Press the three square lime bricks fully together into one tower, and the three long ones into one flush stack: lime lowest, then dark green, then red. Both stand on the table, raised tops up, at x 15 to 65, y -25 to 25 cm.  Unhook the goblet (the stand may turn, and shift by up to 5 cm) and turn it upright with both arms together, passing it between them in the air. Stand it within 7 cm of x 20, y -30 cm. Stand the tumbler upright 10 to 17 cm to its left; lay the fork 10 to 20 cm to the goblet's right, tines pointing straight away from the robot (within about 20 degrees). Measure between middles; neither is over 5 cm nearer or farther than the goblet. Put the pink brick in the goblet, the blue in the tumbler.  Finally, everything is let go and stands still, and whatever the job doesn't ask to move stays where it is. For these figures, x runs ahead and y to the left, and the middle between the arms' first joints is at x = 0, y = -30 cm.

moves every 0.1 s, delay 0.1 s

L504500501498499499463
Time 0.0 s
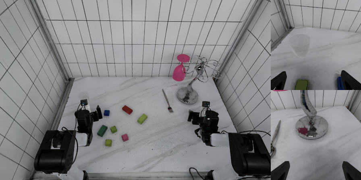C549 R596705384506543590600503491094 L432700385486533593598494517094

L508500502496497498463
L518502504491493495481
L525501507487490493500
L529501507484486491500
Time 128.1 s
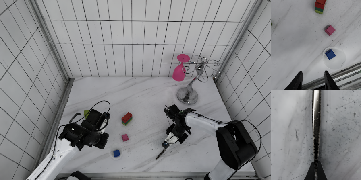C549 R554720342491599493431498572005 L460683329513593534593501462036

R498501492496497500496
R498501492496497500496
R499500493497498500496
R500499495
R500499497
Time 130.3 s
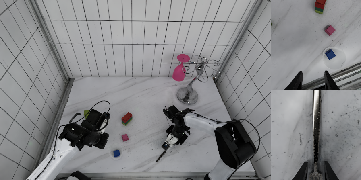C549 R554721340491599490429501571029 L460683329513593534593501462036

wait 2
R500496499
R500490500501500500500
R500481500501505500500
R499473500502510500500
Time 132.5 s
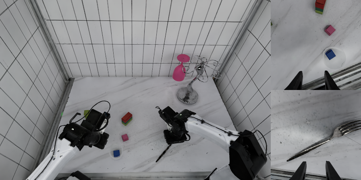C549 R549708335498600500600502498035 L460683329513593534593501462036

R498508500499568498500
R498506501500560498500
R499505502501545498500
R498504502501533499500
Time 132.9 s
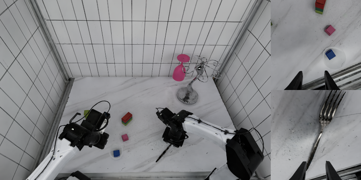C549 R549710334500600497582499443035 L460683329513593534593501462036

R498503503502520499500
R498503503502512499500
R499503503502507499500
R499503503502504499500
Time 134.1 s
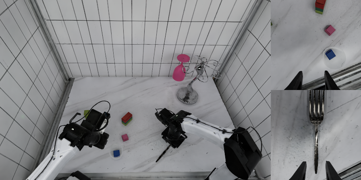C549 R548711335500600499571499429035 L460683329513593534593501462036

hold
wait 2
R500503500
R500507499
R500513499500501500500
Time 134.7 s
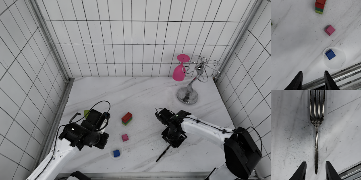C549 R548711335500600499571499429035 L460683329513593534593501462036

R501520498
R501522498
R500521500
R499517501
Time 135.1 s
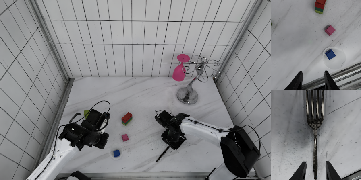C549 R549717334501600498570498429035 L460683329513593534593501462036

R499514502
R499511501
R499508500
R500506499
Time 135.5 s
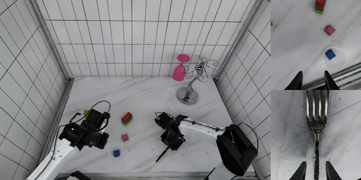C549 R548720335500600499570499429035 L460683329513593534593501462036

R501504499
R502504498
R502504498
R502504497
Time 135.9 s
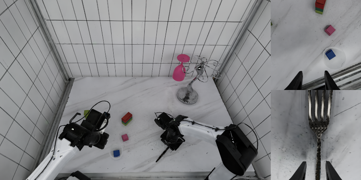C549 R548720335500600500570500429035 L460683329513593534593501462036

R502503498
R501501499
hold
hold
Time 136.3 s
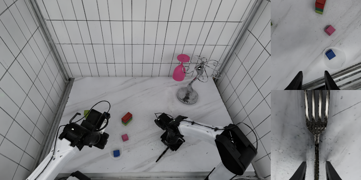C549 R548721335500600499570499429035 L460683329513593534593501462036

R500500500500500500465
R500500500500500500465
R500500500500500500486
R500500500500500500494
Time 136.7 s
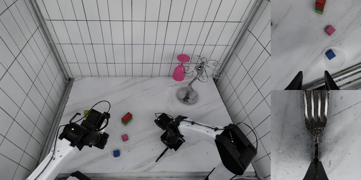C549 R548721335501600499570499429007 L460683329513593534593501462036

R500500500500500500494
R500500500500500500494
R500492500
R500485500501500501493
R500479500501491501494
R499472501501482501494
R498474503502466502494
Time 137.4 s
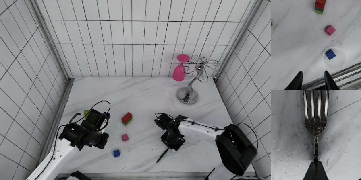C549 R549720334502600498572497431007 L460683329513593534593501462036

R498480502501454501494
R500489500501447501494
R500493501501444501494
R498500502501454501494
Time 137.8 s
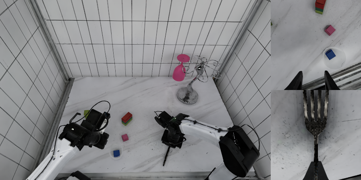C549 R549717334502600498593498463007 L460683329513593534593501462036

R498506502501464501494
R498510502501477502494
R498512502501486501494
R497508502501492502494
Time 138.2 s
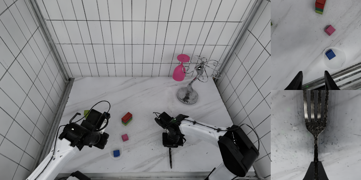C549 R549719333502600498600498496007 L460683329513593534593501462036

R496504504502495502494
R496501503502496502494
R497500503501497502494
R497500502
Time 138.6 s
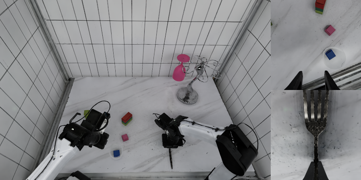C549 R549721334502600499600498498007 L460683329513593534593501462036

R498500502
R498500501
R498499501
hold
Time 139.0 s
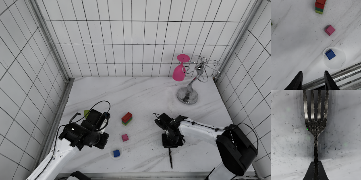C549 R549721334501600499600499500007 L460683329513593534593501462036

hold
hold
R499499500500500501524
R499499500500500500524
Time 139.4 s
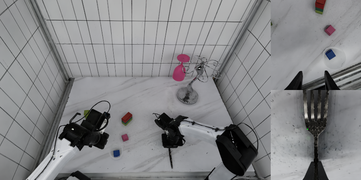C549 R549721334501600499600499501010 L460683329513593534593501462036

R499499500500500500518
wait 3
R499494501501501501500
R499488501
R500473503503501501500
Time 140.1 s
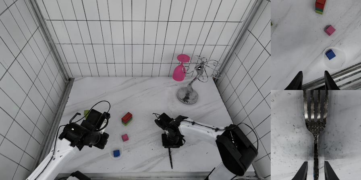C549 R549721334501600499600499501030 L460683329513593534593501462036

R500459505506502502500
R506442519518508501500
R514434530528513498500
R522436541536519493536
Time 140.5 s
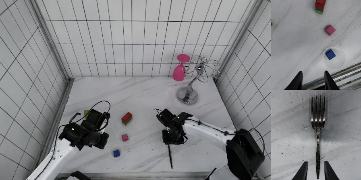C549 R548706339498599512600503497030 L460683329513593534593501462036

R525440549540522490536
R527453554540522488519
R527462558539522487500
R525469561539520488500
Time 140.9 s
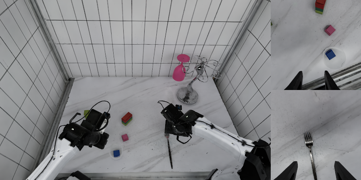C549 R554694350510591541598497481066 L460683329513593534593501462036

R524474563538519488500
R524482563537518488500
R527488562536518487500
R527487561535517487500
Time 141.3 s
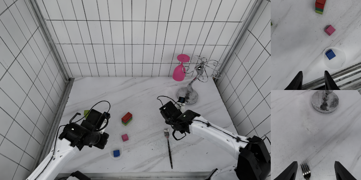C549 R561690368530569566593494464066 L460683329513593534593501462036

R525483562536516487500
R524480562535515488500
R525479561534515488500
R525478561531514489500
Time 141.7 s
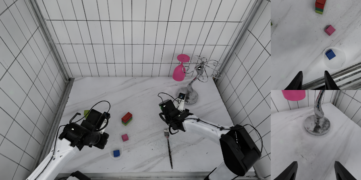C549 R567691383545548575588492453066 L460683329513593534593501462036

R525477560528512490500
R522476553524510492500
R518471549522508495500
R512469537519506497500
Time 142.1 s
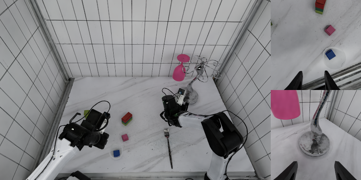C549 R575693402557526578582492443066 L460683329513593534593501462036

R509472526516505499500
R506479514511504500500
R505484508508504500500
R504487504507503501500
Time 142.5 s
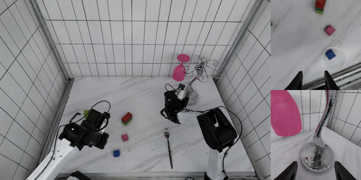C549 R576689408559519579581495441066 L460683329513593534593501462036

R505490503506503501500
R505491503505503501500
R505493502505503501500
R504494502504503501500
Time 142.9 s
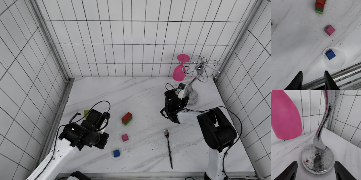C549 R576687408559517579580496441066 L460683329513593534593501462036

R502495502503502501500
R501496501
R500498501
hold
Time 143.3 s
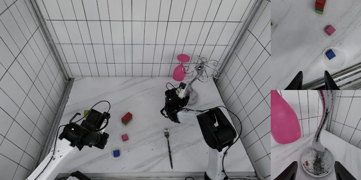C549 R577686409561515578579499439066 L460683329513593534593501462036

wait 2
R503503504501500499500
R507505508502500498500
R516510518504500496500
R522512527507499494500
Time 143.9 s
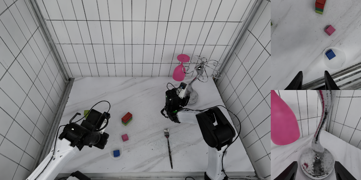C549 R579688411562513577578498437066 L460683329513593534593501462036

R524510533508498494500
R522506535509496494500
R516496533509495496500
R511490531508495497500
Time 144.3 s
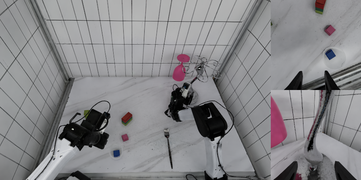C549 R589695419565507576576497435066 L460683329513593534593501462036

R506490526505495498500
R504493522502495499500
R501498515500495499500
R499502511499495499500
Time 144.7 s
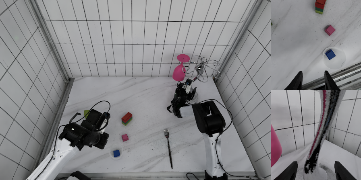C549 R593691427565501576576501435066 L460683329513593534593501462036

R497506507497496499500
R496507505497496499500
R495506503497497499500
R496505503497497499500
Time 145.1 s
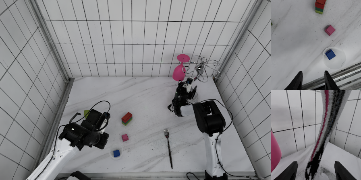C549 R594691428564500577577501436066 L460683329513593534593501462036

R496505503497497499500
R496505503498497499500
R496504502498497499500
R497503502
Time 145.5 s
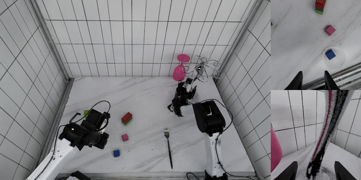C549 R593692429562501578578500438066 L460683329513593534593501462036

R499502501
hold
hold
hold
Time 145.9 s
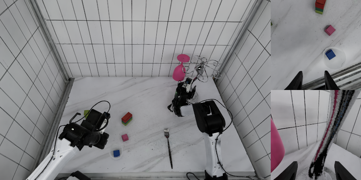C549 R593692429561501579579499439066 L460683329513593534593501462036

R501501499500501500460
R501500499500501500460
R501501499500501500460
R499500500500500500471
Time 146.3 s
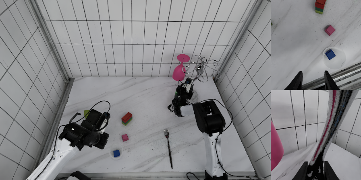C549 R593692429562501579579499438030 L460683329513593534593501462036

R499500500500500500471
R499500500500500500471
R499497500501497500490
R499495499501494500490
R498494499501487500490
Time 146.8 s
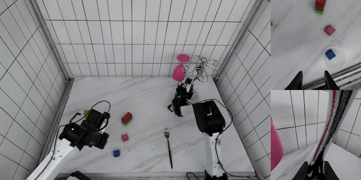C549 R593692429561501579579499439030 L460683329513593534593501462036

R497493499501480500490
R497494498501475500490
R496495498501472500490
R494496499500470500490
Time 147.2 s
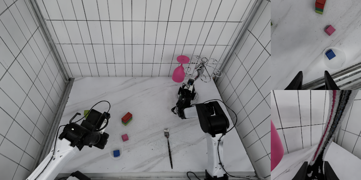C549 R594692429548501588588499452030 L460683329513593534593501462036

R492498499500469501490
R490499498499468501490
R487500497499468501490
R486501496498467501490
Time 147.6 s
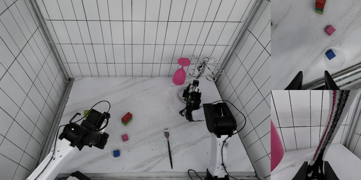C549 R595692429521500598598498479030 L460683329513593534593501462036

R484502495498467502490
R483502494497466502490
R483502493497466502490
R482502492497465502490
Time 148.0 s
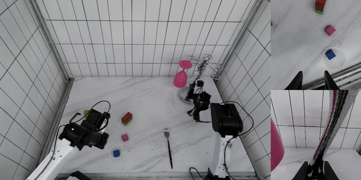C549 R596692429497499600600498503029 L460683329513593534593501462036

R482502493497465502490
R481502494497465502490
R480502494497465502490
R480502493497468502490
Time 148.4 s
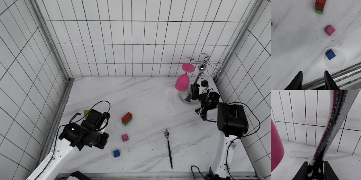C549 R597692429467500594594498533029 L460683329513593534593501462036

R480502492497471502490
R481502491497477502490
R483502492497482502490
R484501493497487502490
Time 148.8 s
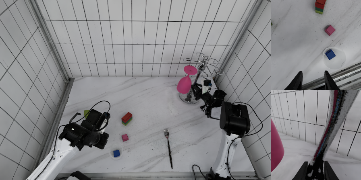C549 R596692428451500587587498549029 L460683329513593534593501462036

R486502494497490503490
R487501495497492503490
R487501495497493503490
R488501495497493503490
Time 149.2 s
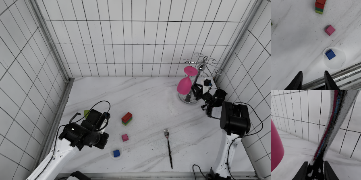C549 R595692427447501585585498553029 L460683329513593534593501462036

R489501496497494503490
R491501497497496503490
R494501499497498503490
R496501500498499502490
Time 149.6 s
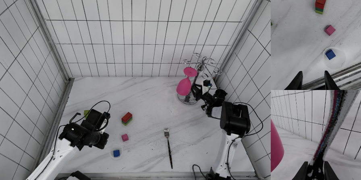C549 R593692426443501582582498557029 L460683329513593534593501462036

R497501500498500502490
R497501500498500502490
R497502500
R497501500
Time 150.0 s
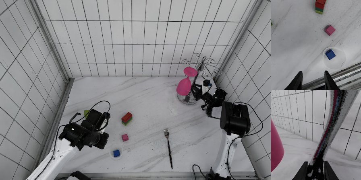C549 R593692426442501582582499558029 L460683329513593534593501462036

R498502500
hold
R502502500
R502502500
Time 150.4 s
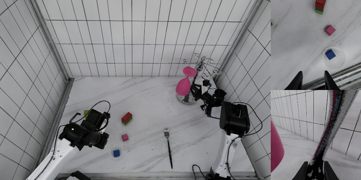C549 R592692426442500581581500558029 L460683329513593534593501462036

R502502500
R502502500
R502502500
R502502500
R502502500
R502502500
R502502500
R502502500
R502501500499501500528
R502501500500500500528
R502500500501500499524
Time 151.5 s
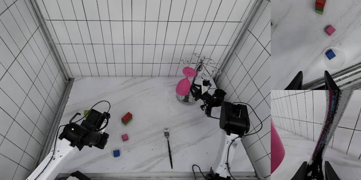C549 R592693426442502581581505558044 L460683329513593534593501462036

R504491502507501495500
R504490502509501494500
R504490502508501494500
R506487498509501494500
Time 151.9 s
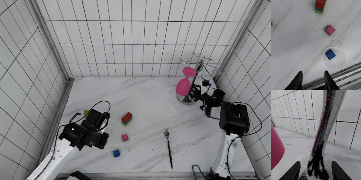C549 R591695426442504581581509558056 L460683329513593534593501462036

R509485494508501495500
R514482483507500496500
R522479473505501497500
R531473461503501494500
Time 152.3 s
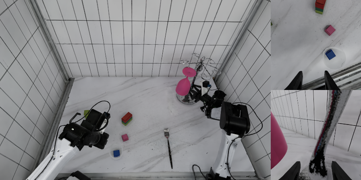C549 R593695423442503581581505558056 L460683329513593534593501462036

R535466455502502492500
R530467453500502491500
R525476453498504492500
R510481457498507495489
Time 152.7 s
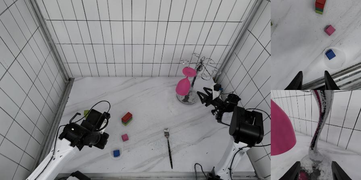C549 R604686410446505584584498554056 L460683329513593534593501462036

R500482461499511498489
R490473467502515500494
R488464472506520501500
R484458475509522503500
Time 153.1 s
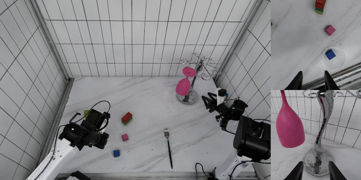C549 R603681397455508589589497546046 L460683329513593534593501462036

R485456476510524504500
R490460479510526505500
R493464480508527506500
R494475487506528506500
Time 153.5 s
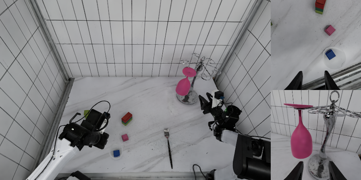C549 R593667387474498596596495526046 L460683329513593534593501462036

R494486492503528506500
R492494499502529506500
R492496503503529505500
R490493508505529503500
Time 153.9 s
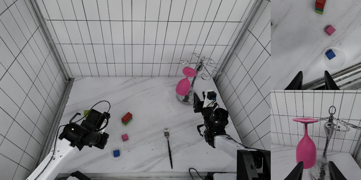C549 R585663386490493599599497510046 L460683329513593534593501462036

R489490513508530502500
R487483518510529500500
R486474519513528500500
R491472515514526501500
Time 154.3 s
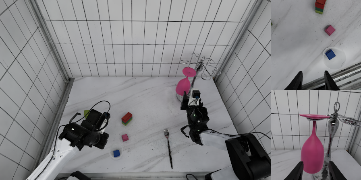C549 R574666392510492599599496490046 L460683329513593534593501462036

R494474511513523501500
R500480505510518502500
R502482502508514502500
R505485499506510502500
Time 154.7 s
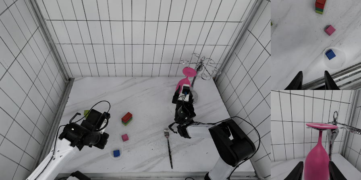C549 R569662397527483595596496472046 L460683329513593534593501462036

R504488499505506502500
R503491498503504501500
R502493499502502501500
R500494500
